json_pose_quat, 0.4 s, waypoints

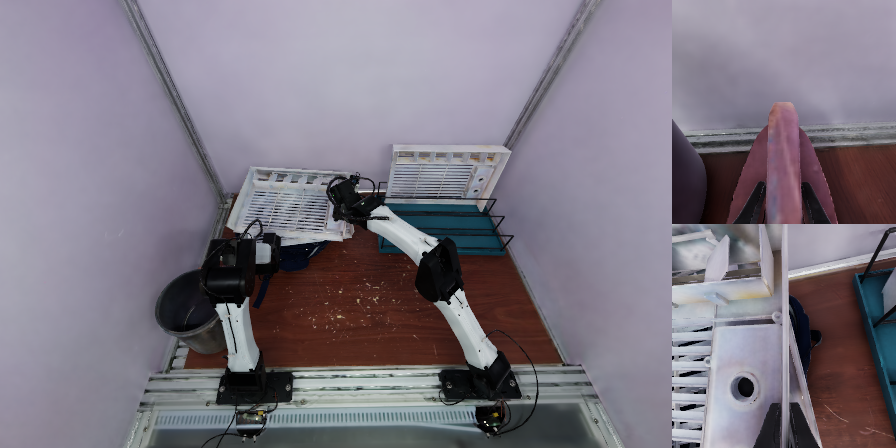R 529 38 148, 73 4 -68, -11 -98 -17, 4. L 341 459 58, 4 96 -28, 100 -5 -3, 19. Camera -116 77 861, 63 0 -78, -1 -100 -1
{"right": {"position": [0.529, 0.038, 0.148], "rotation": [0.057, -0.914, 0.084, -0.393], "gripper": 0.004}, "left": {"position": [0.341, 0.459, 0.058], "rotation": [0.420, -0.588, -0.545, -0.426], "gripper": 0.019}}

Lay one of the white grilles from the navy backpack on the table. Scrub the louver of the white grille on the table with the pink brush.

{"right": {"position": [0.526, 0.033, 0.173], "rotation": [0.055, -0.910, 0.088, -0.402], "gripper": 0.000}, "left": {"position": [0.350, 0.446, 0.128], "rotation": [0.389, -0.614, -0.532, -0.434], "gripper": 0.000}}
